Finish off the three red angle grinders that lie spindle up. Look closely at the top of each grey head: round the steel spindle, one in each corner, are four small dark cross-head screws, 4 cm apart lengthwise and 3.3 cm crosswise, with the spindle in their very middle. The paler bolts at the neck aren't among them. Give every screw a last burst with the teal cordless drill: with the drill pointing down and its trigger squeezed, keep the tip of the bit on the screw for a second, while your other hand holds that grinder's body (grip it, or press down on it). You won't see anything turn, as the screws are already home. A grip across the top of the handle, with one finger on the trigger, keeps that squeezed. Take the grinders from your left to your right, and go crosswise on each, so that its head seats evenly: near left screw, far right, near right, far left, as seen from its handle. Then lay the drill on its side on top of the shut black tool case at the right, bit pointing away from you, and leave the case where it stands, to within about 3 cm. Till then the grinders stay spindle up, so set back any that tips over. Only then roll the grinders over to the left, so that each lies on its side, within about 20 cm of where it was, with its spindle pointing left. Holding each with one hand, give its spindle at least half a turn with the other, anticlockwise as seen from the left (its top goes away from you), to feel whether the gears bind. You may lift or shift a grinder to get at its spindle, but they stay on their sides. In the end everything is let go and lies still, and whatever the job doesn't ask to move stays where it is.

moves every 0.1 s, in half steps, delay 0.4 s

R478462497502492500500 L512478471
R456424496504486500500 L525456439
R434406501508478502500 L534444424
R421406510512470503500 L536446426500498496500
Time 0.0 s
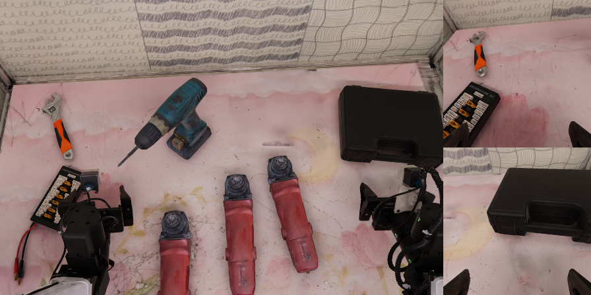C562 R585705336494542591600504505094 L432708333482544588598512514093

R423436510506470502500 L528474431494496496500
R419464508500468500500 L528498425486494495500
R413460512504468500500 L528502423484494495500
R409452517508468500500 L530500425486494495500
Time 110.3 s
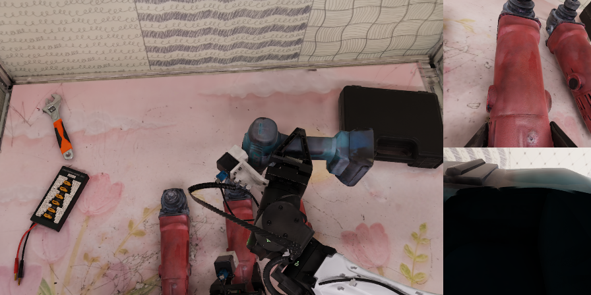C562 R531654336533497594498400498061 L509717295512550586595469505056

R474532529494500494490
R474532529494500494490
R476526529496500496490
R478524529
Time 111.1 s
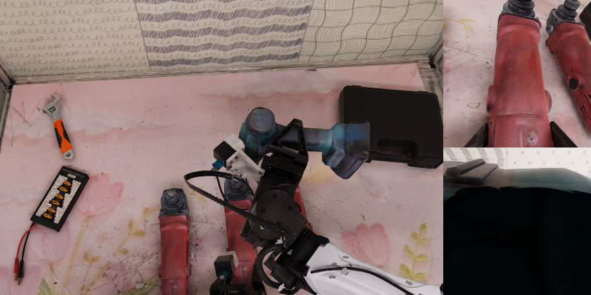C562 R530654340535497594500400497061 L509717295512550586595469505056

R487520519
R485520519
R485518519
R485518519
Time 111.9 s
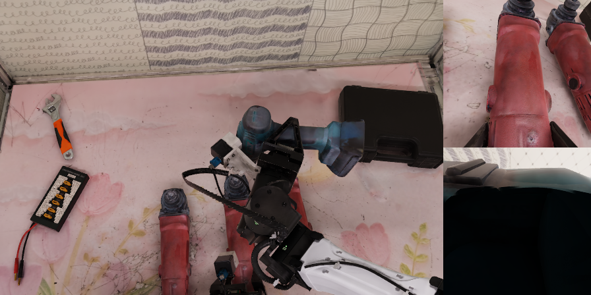C562 R529656342535497593499400498061 L509717295512550586595469505056

R496504504
hold
hold
hold
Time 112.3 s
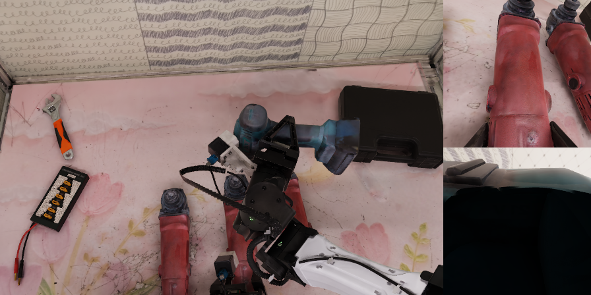C562 R527657343536498593498400498061 L509717295512550586595469505056

hold
hold
hold
hold
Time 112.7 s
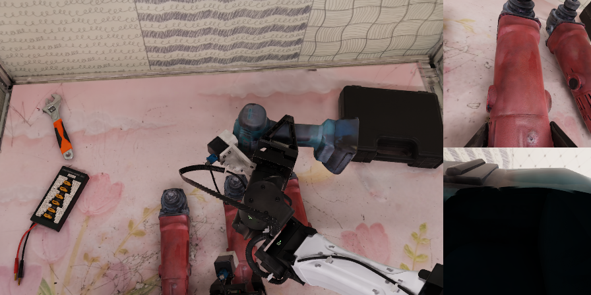C562 R527657344536498593498400498061 L509717295512550586595469505056

R500502500
R502504502498500498490
R502508502
R502512504
R502512504
R500516504498502496490
R500518504
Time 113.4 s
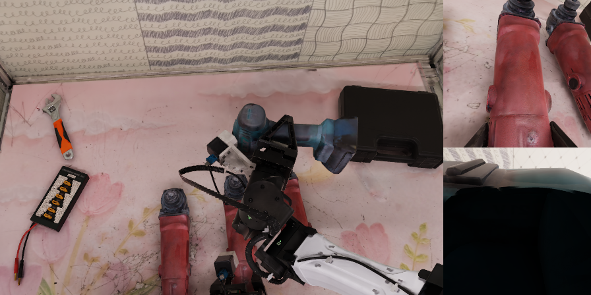C562 R527658344535498594498400499061 L509717295512550586595469505056

R500516504
R500510502498502498490
R502504502
R502504502
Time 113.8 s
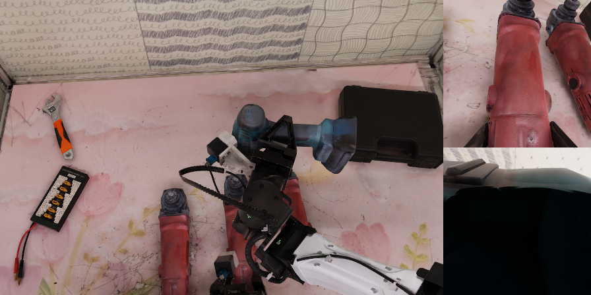C562 R527659345535498594497400500061 L509717295512550586595469505056

R502508502498502498490
R502512500
R502516500496502496490
R504518500
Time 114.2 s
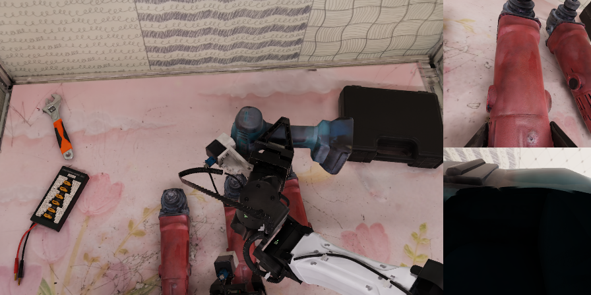C562 R526661345535499594495400501061 L509717295512550586595469505056

R504520500496502496490
R504522500496502496490
R504524500496502494490
R504522500496502496490
R504520500496502496490
R504518500
R504516500
R504514500
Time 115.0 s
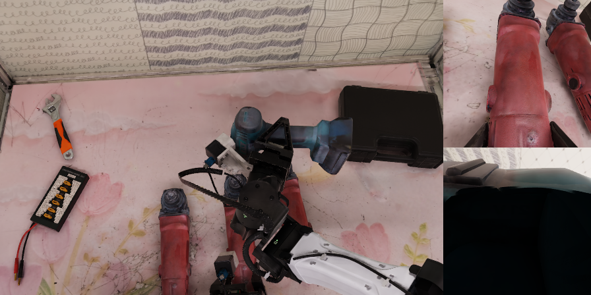C562 R526661345535499594495400501061 L509717295512550586595469505056

R504510500498502498490
R502506500
R502502500500502500490
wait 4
R506496504
R508492508502504502490
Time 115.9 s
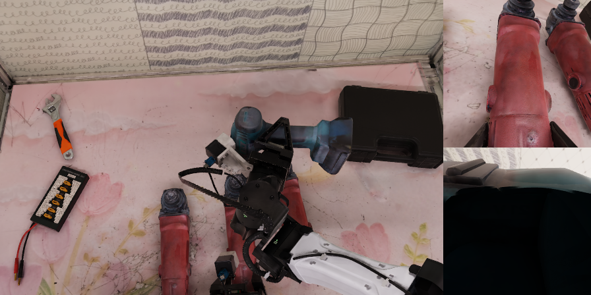C562 R526661345535499594495400501061 L509717295512550586595470504056

R510488509
R508488504
R508490500
R506490496502502502490
R504484492
R505478488504500504490
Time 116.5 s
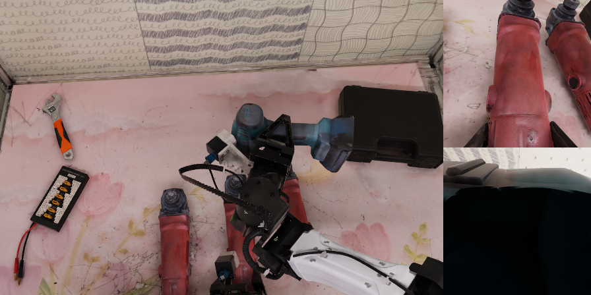C562 R527661346536499593496400500061 L509717295512550586595470504056

R511464487506500506490
R517450485508500508490
R523442483509502511490
R525434481511502513490
R525432481511502513490
R525436481511502513490
R519446481509500511490
R513454479508500508490
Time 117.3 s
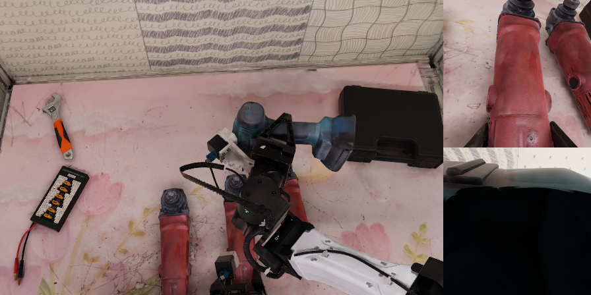C562 R527659346536498593497400500061 L509717295512550586595470504056

R507462476506498506490
R503466476506496506490
R503472478504498504490
R501478478
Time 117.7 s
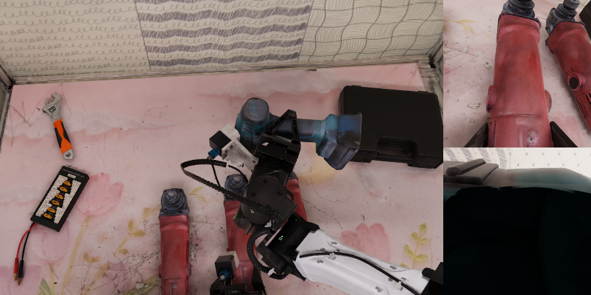C562 R528656345537497593499400497061 L509717295512550586595470504056

R499484480502496502490
R499490482
R503496486500498500490
R503500488
R503502490
R503506490498500498490
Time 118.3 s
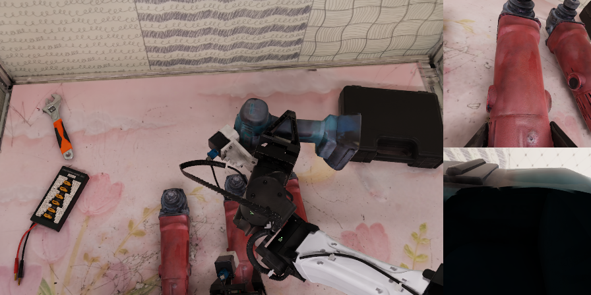C562 R528655345536497593499400497061 L509717295512550586595470504056

R502510492
R502512494
R502514494
R502516494498500496490
R502516494
R500516494
R500516494
R502514494
R502514494
R502512494
R500504496
hold
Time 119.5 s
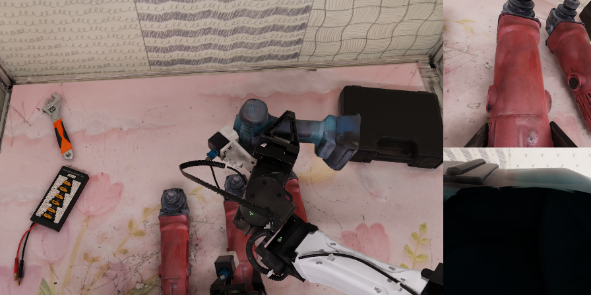C562 R528656345536497593499400497061 L509717295512550586595470504056

hold
hold
hold
R496502498
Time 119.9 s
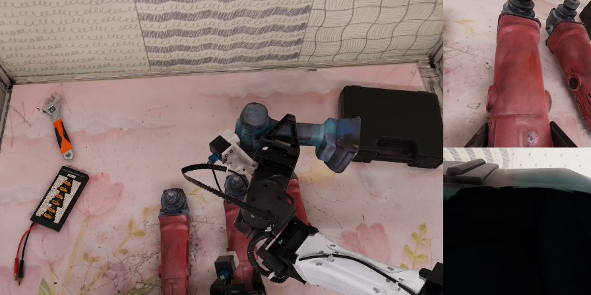C562 R528658344536497593497400498061 L509717295512550586595470504056

R496504496498498500490
R494508498
R494512498496498498490
R494514500
R496518502
R496520502496500496490
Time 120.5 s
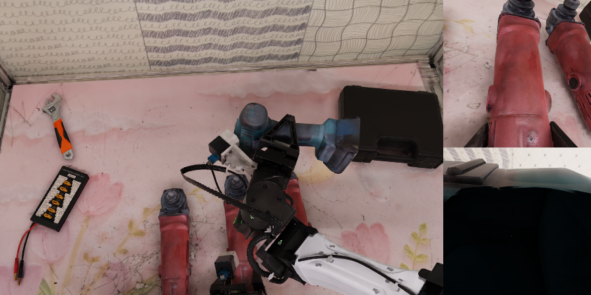C562 R528657344536497593498400498061 L509717295512550586595470504056

R496522504494500496490
R496520504494500496490
R496518504
R496518502
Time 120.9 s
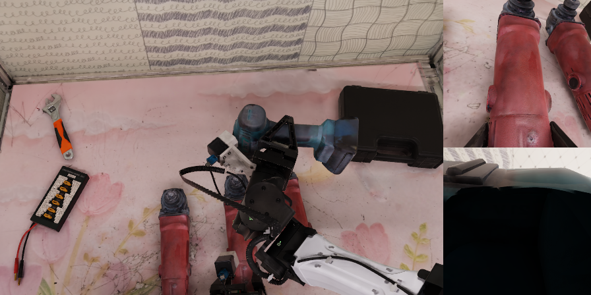C562 R527658344536497593497400498061 L509717295512550586595470504056

R496520504496500496490
R498522502496500496490
R498522502494500496490
R500520500496500496490
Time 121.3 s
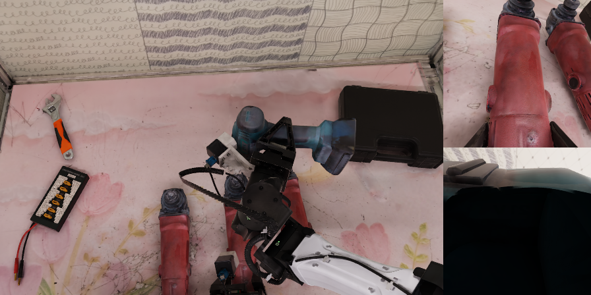C562 R527660344536498593496400500061 L509717295512550586595470504056

R500522500494500496490
R500524500494500494490
R500524500494498494490
R498522500494498494490
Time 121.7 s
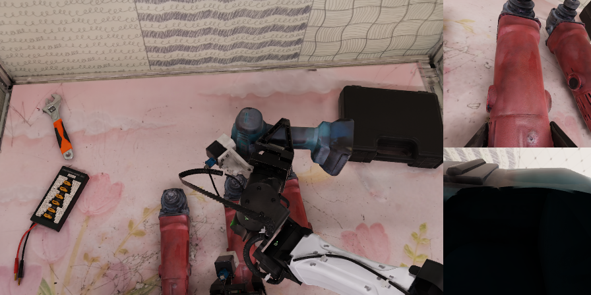C562 R526661344536498593495400500061 L509717295512550586595470504056

R498520502494498494490
R498518502494498494490
R496516502494498496490
R496514502494498496490
